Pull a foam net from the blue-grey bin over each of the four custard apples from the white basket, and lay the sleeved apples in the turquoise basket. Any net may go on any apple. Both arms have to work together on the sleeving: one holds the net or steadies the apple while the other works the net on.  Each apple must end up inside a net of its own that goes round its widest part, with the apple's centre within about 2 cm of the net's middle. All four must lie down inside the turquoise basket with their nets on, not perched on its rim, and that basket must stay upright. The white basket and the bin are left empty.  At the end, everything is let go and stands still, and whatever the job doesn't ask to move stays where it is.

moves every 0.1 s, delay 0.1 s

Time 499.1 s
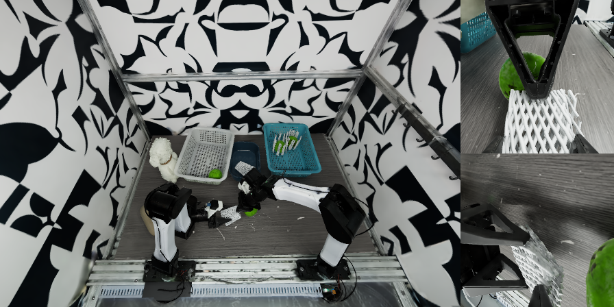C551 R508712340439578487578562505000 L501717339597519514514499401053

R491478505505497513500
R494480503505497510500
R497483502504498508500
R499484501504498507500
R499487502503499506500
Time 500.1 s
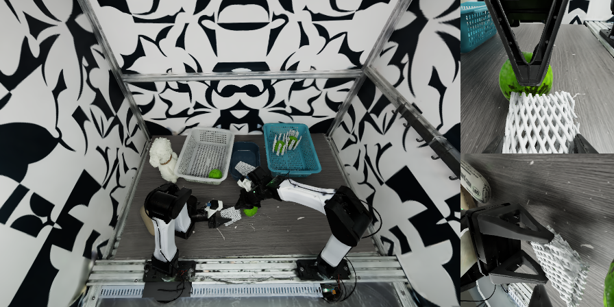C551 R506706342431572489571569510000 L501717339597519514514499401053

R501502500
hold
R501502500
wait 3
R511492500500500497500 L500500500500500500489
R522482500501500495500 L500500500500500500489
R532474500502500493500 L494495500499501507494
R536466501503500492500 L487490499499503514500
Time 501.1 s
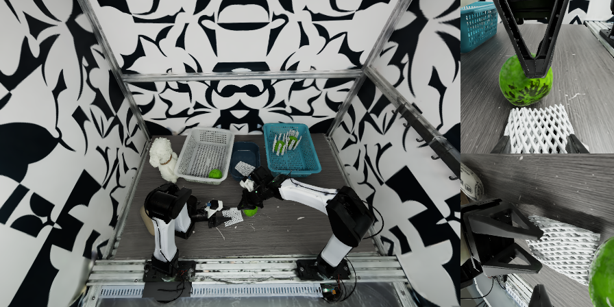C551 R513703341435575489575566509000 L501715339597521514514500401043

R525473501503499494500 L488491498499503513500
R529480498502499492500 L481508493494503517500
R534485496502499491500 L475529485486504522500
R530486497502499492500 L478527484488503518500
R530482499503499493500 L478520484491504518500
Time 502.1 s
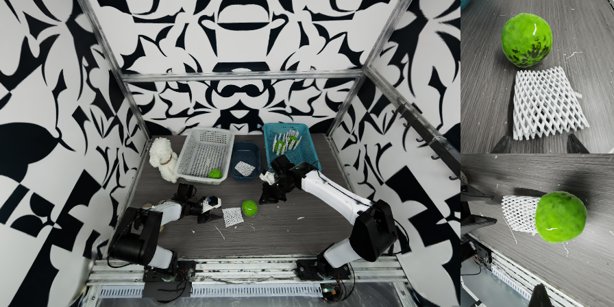C551 R532692340445583490582556510000 L488717339583556507507501400043

R502494501 L483508489496504512500
R501494503 L488508490497503508500
R500494503 L491509491497503505500
R500494503 L493509493498502504500
R500495502 L494510494498501503500
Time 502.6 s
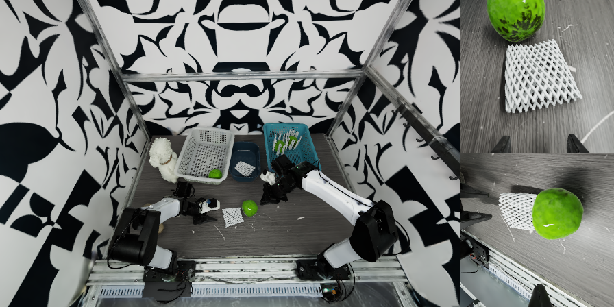C551 R532691341446584491583555511000 L484720337577563504504502400043

R500497500 L495510495497501503500
L496509495497501502500
L496507495497501501500
L497504496
L498502496
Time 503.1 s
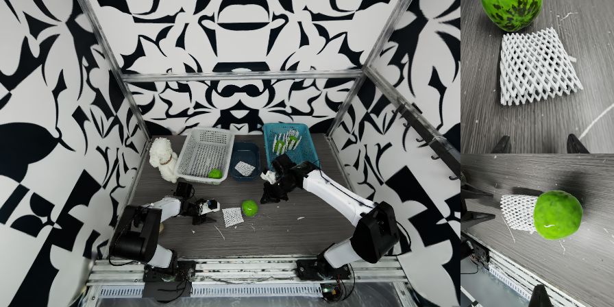C551 R533691341446584492583555511000 L483722337576565504503502400043

L498502495
L498502495497500499500
L499502495497500499500
L500501496
L501500496
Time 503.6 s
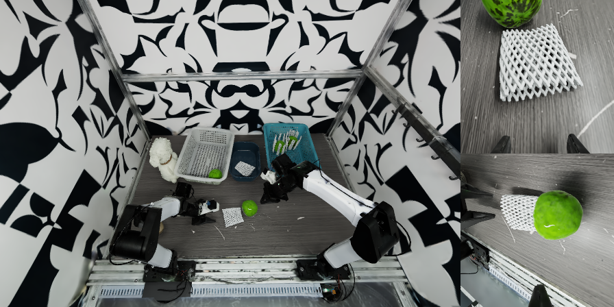C551 R533691341446584492583555511000 L483723337575566503504500400043

L501499497
L501499498
L501499499
hold
hold
hold
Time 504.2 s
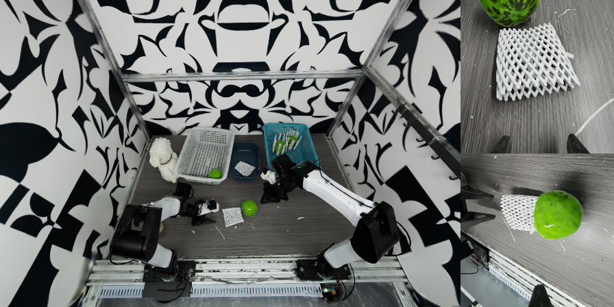C551 R533691341446584492583555511000 L483723336576565502503500400043

hold
L500500499500500500540
L500500499500500500540
L500500500500500500530
L500500499500500500510
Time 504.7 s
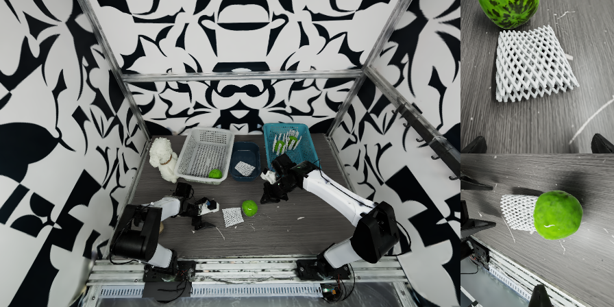C551 R533691341446584492583555511000 L483722336576565502503500400086

L500500500500500500505
hold
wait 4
L500485500500500502500
L500470499500500503500
L499464501500500511500
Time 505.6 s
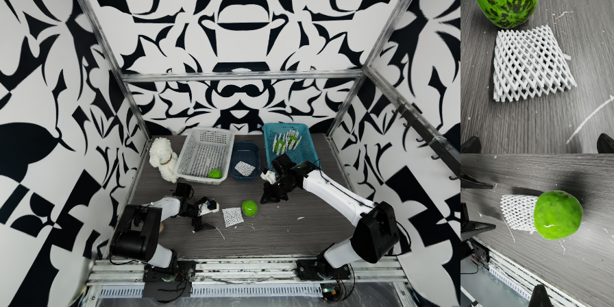C551 R533691341446584492583555511000 L483718336576565502503499400091

L499466503501499519500
L497481500498499526500
L494494497496497531500
L490499498496495533500
L488499501498495534500
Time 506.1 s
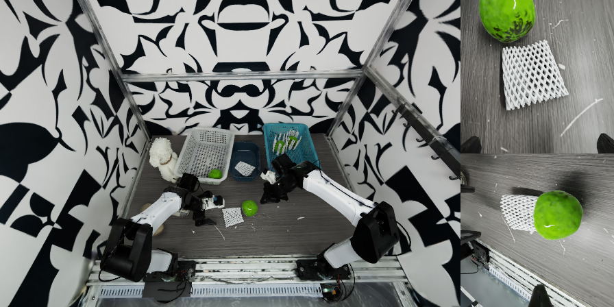C551 R533691341446584492583555511000 L485711335559580500500500400091

L487497503499494534500
L487498505500494534500
L486498505500494534500
L485497505501494534500
L485495505502494534500
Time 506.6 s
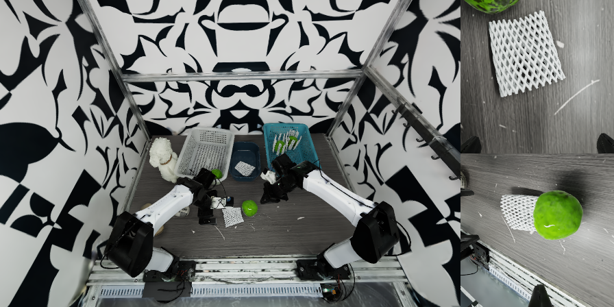C551 R533691341446584492583555511000 L484710335528596497500497400091

L485493505502495533500
L486494505503495525500
L486495505503496517500
L487495504504496511500
L491495505504497508500
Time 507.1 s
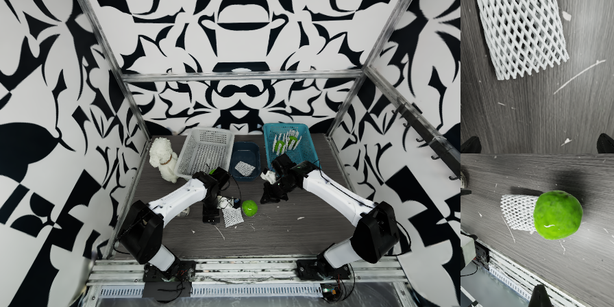C551 R533691341446584492583555511000 L482709335504600496503496400091

L495495506504498506500
L497494506504499505500
L498495506504499503500
L498498504502500502500
L498500502
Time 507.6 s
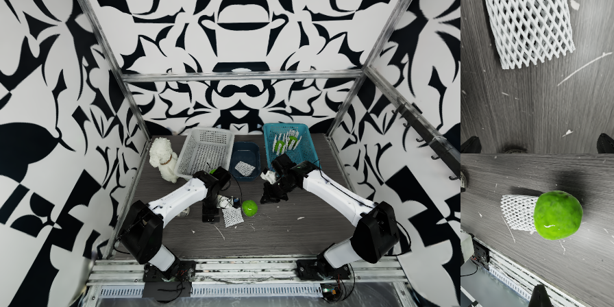C551 R533691341446584492583555511000 L480708336499600499504499400091

hold
hold
hold
hold
L515505502501497495500
L530510504501494491500
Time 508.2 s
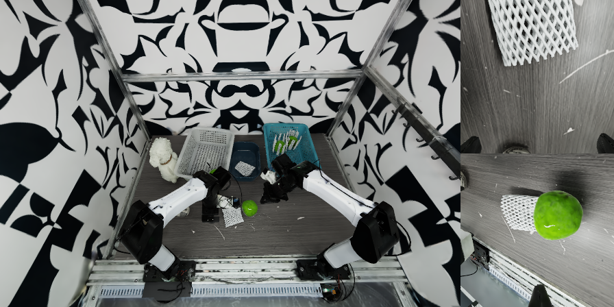C551 R533691341446584492583555511000 L481708337499600500505500400091

L531510504501493490500
L538512505501491487500
L542512506501489485500
L537511504501491486500
L537517503500492487500
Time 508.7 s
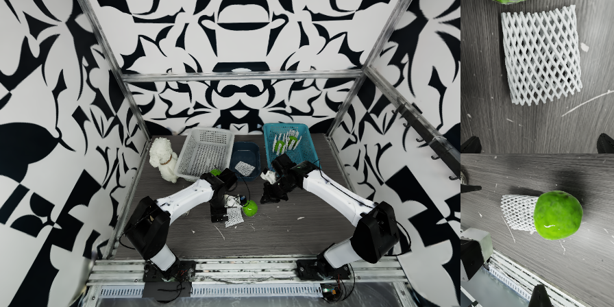C551 R533691341446584492583555511000 L493712339510599503514501401091

L533521502500493489500
L528522500499494491500
L521523499499496493500
L515521500500497494500
L512521499500498495500
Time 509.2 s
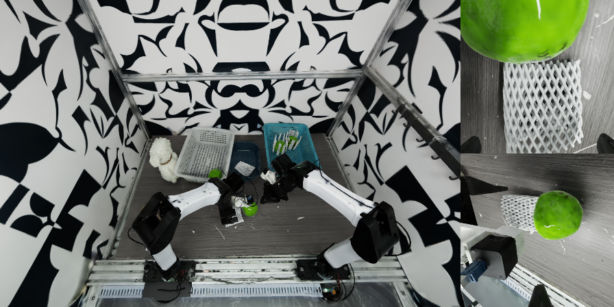C551 R533691341446584492583555511000 L500719340516599504520501402091

L509518498499499496500
L508515497499500496500
L507513497499500496500
L506514496499500497500
L505515496
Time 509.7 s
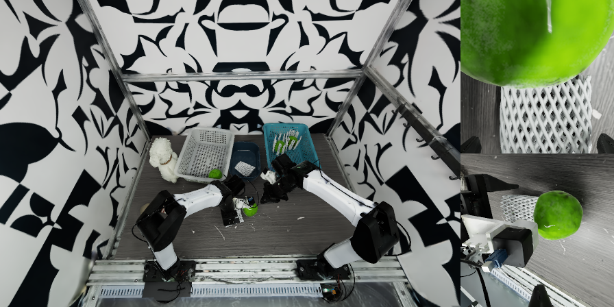C551 R533691341446584492583555511000 L502724340517599504520501402091

L505515496
L505514496
L504511495
L503508495
L503506495
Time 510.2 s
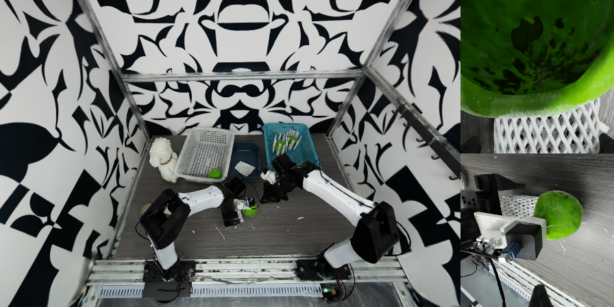C551 R533691341446584492583555511000 L503726340517598504520501402091

L502505495
L502505495
L502505495
L502504495
L502503497
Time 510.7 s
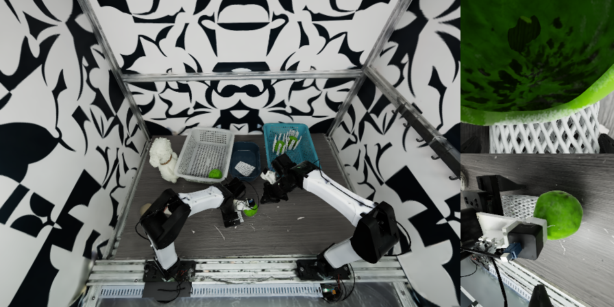C551 R533691341446584492583555511000 L503727339518598504520500402091

L502501498
hold
hold
hold
L499501500500500500460
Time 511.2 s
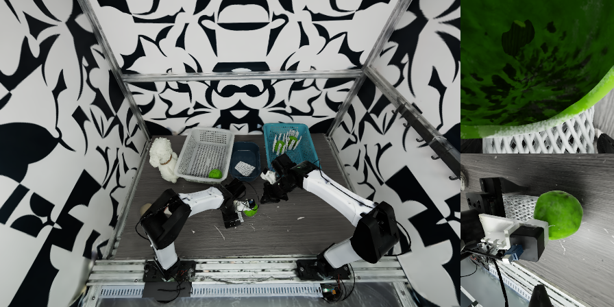C551 R533691341446584492583555511000 L503727339519598503520499402091

L499501500500500500460
L499500500500500500470
L499500501500500500490
L499500501500500500494
hold
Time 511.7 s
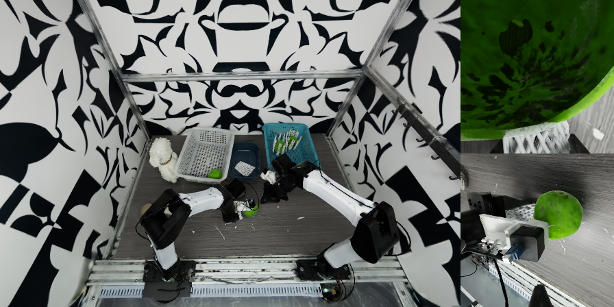C551 R533691341446584492583555511000 L503728339519598503520499402043

hold
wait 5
L485499496501504499500
L471499492501509498500
L469498492501509498500
L462497492501510500500
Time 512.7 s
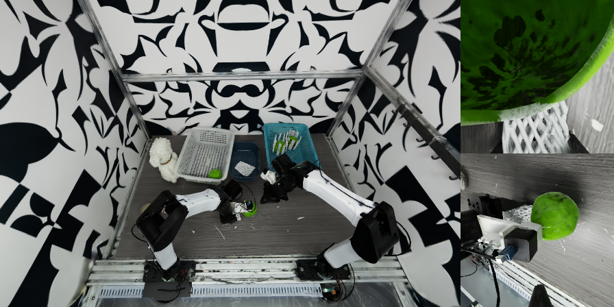C551 R533691341446584492583555511000 L497728337521598502515499401042

L466496492501512500500
L468496491501512500500
L471496492500510507500
L476496494499508513500
L482496496500505512500
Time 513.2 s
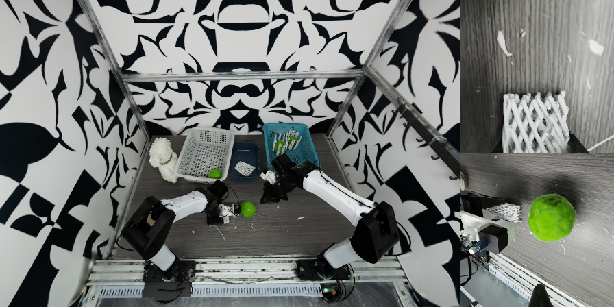C551 R533691341446584492583555511000 L487728334518598500505499400042

L481496498500503516500
L482497501501502516500
L483496502501503517500
L487496501501502513500
L487496501501502513500
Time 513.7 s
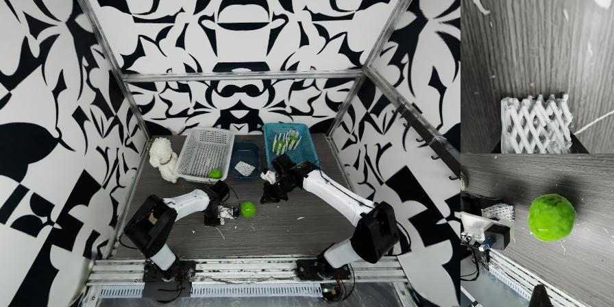C551 R533691341446584492583555511000 L481728334503600499503499400042

L487496501501501513500
L486496501501501514500
L486496501501501514500
L487496501500500512500
L490496501500500509500
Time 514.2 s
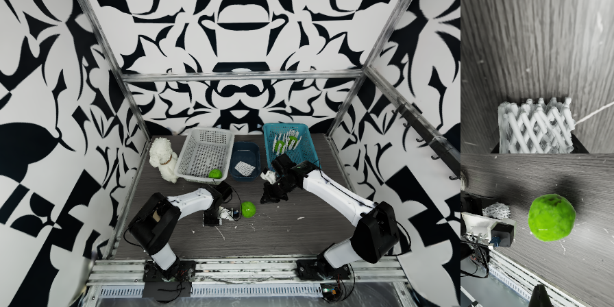C551 R533691341446584492583555511000 L478728334490600499500499400042

L491496500500499507500
L493496500500499505500
L494496500500499504500
L496496500500499504500
L497496501501499503500
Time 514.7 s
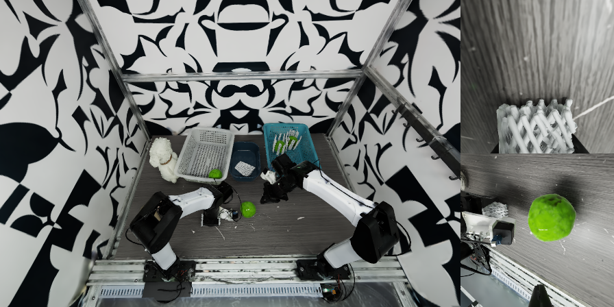C551 R533691341446584492583555511000 L476728334486599499501499400042

L499497501
hold
hold
hold
L502499501
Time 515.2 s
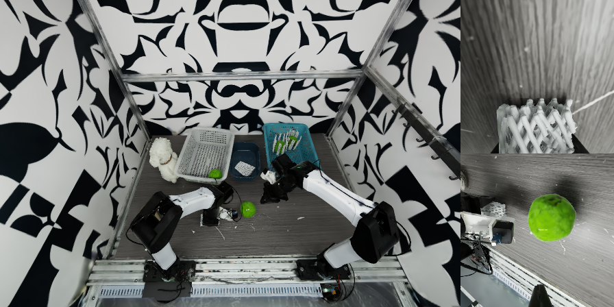C551 R533691341446584492583555511000 L476727334486599500502500400042

L502499501
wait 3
L502493500500500492500
L503485500500499484500
L505480500500498477500
L505479498500498474500
L509486497499500473500
L513491496499501472500
L516494498500501471500
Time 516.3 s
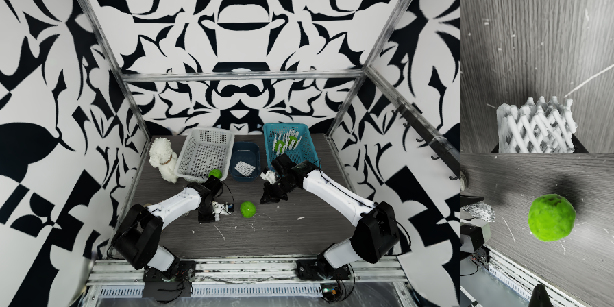C551 R533691341446584492583555511000 L477719335515599502508501400042

L518495500502501470500
L520493502503502469500
L521492504504502468500
L522490505504502468500
L522489505505502468500
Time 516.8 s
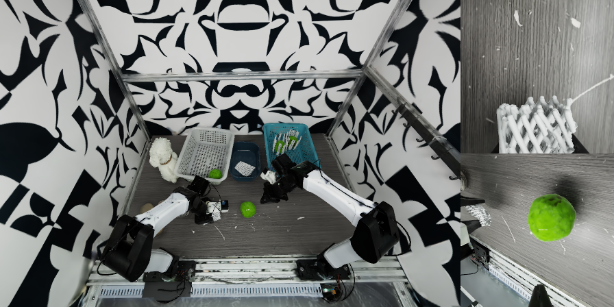C551 R533691341446584492583555511000 L481718335544590503512498401042

L522487505506502468500
L522486506507501467500
L522484506507501467500
L521483507507501467500
L521481508507501466500
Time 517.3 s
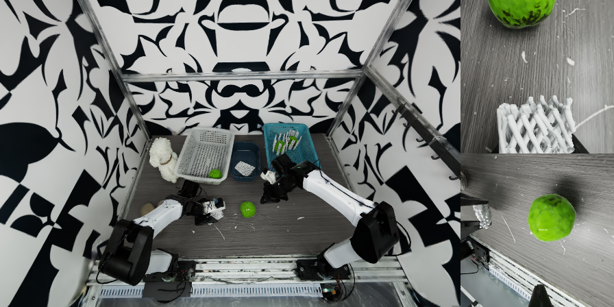C551 R533691341446584492583555511000 L486717335568573507514497401042

L520481508508500466500
R485502499500500499500 L519485506507501468500
R470504497 L518487505507501470500
R466504498 L516486505507502474500
R462507500501501497500 L515486506509502474500
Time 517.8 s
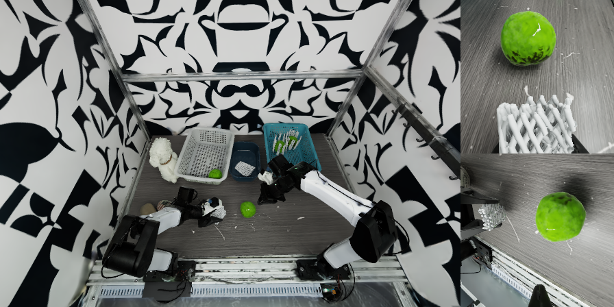C551 R525691338446583489582555513000 L492717336588547511516494401042

R462508504501503496500 L515487506510502474500
R465507504502503496500 L512488504510502477500
R464508504502503496500 L510488504511502480500
R463508504502503496500 L509488505513503483500
R465507504502503497500 L506491503512503487500
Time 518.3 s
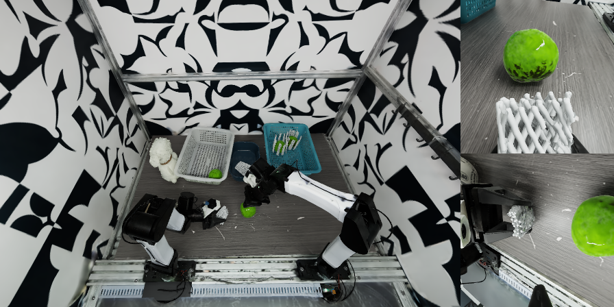C551 R511692337448585489584553513000 L495720338595529513517491402042

R468510504502503497500 L504488501511502490500
R475511504502503497500 L501484500511502493500
R477511504503503497500 L500486498509502495500
R480510504503502497500 L500490495507502497500
R486508504503502498500 L500493494505502497500
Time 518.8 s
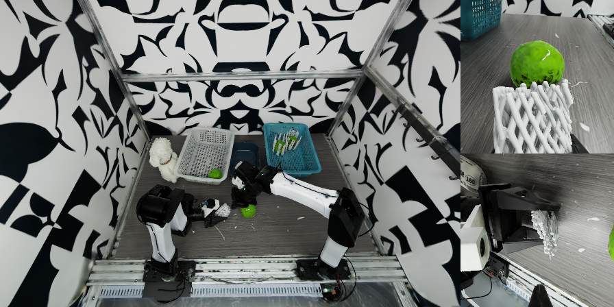C551 R500695336450586490585551512000 L496718340596522515517496401042

R489509505503502498500 L499494493504502498500
R492512505502502498500 L499495495503502498500
R492514504502501498500 L500497496502502499500
R492515503 L500498498
R492514503
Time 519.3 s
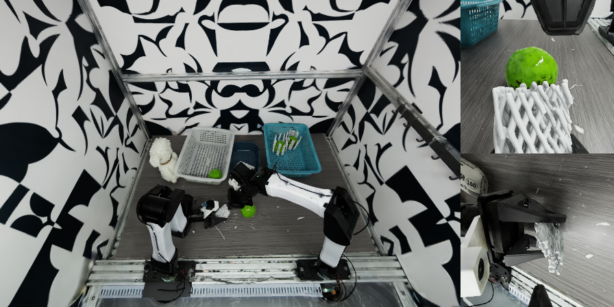C551 R498697337449586490585551511000 L497717338597520514514498401042

R493515502
R495514502502501498500
R497513502502501497500
R499512501502500497500
R500513501501500497500
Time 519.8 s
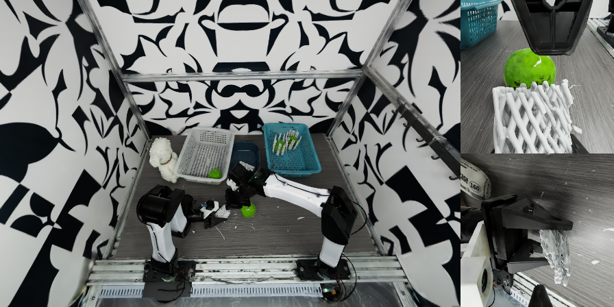C551 R496697337449585491585552512000 L497717338597520513514499401042

R501512501501500497500
R501513501501500497500
R501511500501500497500
R502509499
R501505499
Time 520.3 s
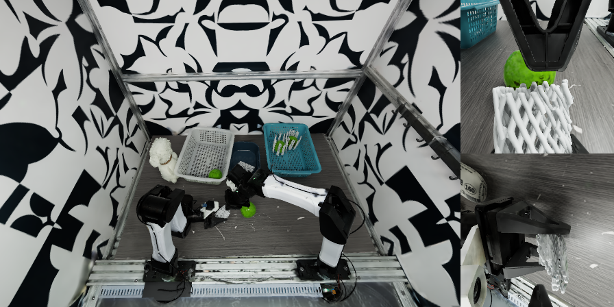C551 R496700337450586492586550512000 L497717338597520513514499401042

R501502500
hold
L500499501500500500509
L500499501500500500509
L500499501500500500506
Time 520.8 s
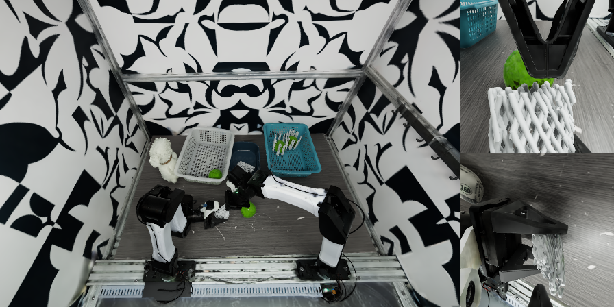C551 R496700337451587493586550512000 L497717338597520513514498401050

hold
hold
hold
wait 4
R501502501502494502500 L500502501
R502504503505488504500 L501504501
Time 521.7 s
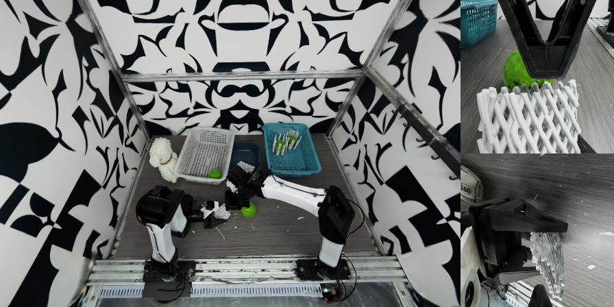C551 R497701337451587492586550515000 L497717338597521513514498401051

R502504504507483507500 L501506501
R501503506508480509500 L500508501
R501500509509479510500 L500508501
R500499509510478511500 L500506501
R498501506509481510500 L500504500
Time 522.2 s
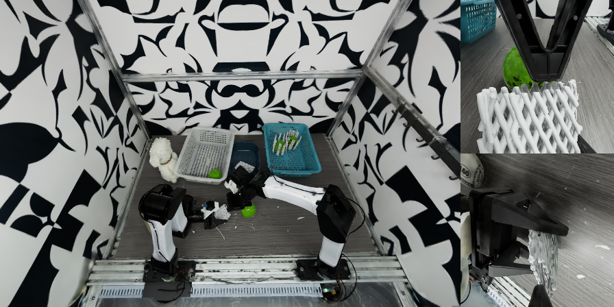C551 R498703338447584488577553535000 L497719338597521513514498401051

R496504503506485508500 L500502500
R495503503504489506500 L500502500
R496500503503493505500 L500503500
R498497503502496504500 L500503500
R499495503501498504500 L500502500
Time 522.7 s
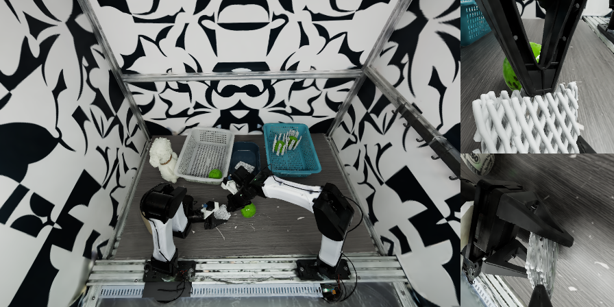C551 R497706338445582486569554548000 L497719338597520513514499401051

R499495504500499503500
R499495503500500503500
R499495503
R499496502
R499496501
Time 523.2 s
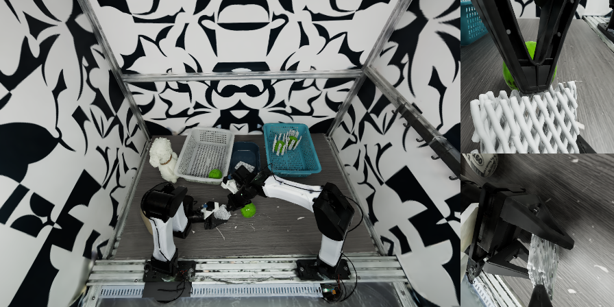C551 R497705339443581485567556548000 L497719338597520513514499401051

R500497500
R500497500
R500498500
R500498500
R500498500
R500498500
R500498500
R500498500
R500498500
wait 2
R500498503
R500498505
R499498504
R499498503
R497499502
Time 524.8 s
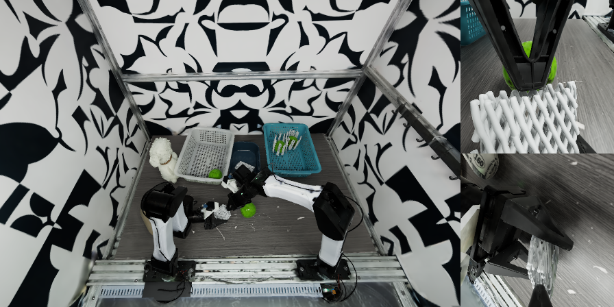C551 R497705340443581486567556548000 L497719338597520513514499401051

R497501502
R496503502
R495504502
R494506502
R494508501
R494510501
R494512500500500497500
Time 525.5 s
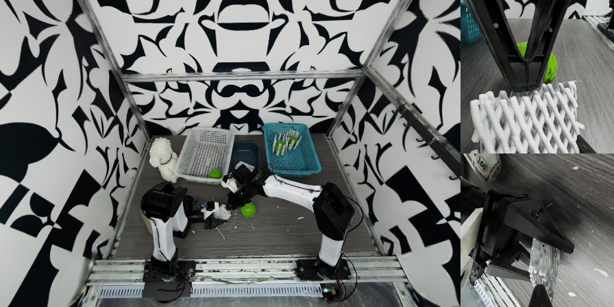C551 R496705340442580487567557549000 L497719338597520513514499401051

R496513499499500497500
R496513499499500497500
R496513499499500497500
R496513499499500497500
R497513499499500497500
R497513499499500496500
R497511499499500497500
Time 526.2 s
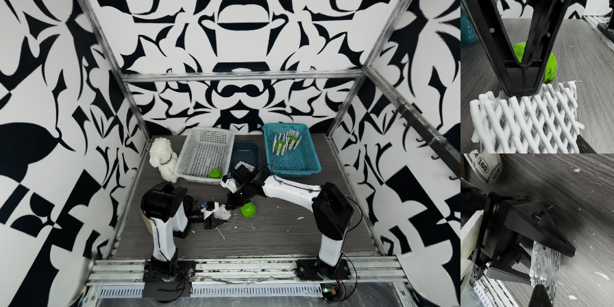C551 R495706340442580486567556549000 L497719338597520513513498401051

R499506500
R501506500
R502506499
R502506499
R503505498
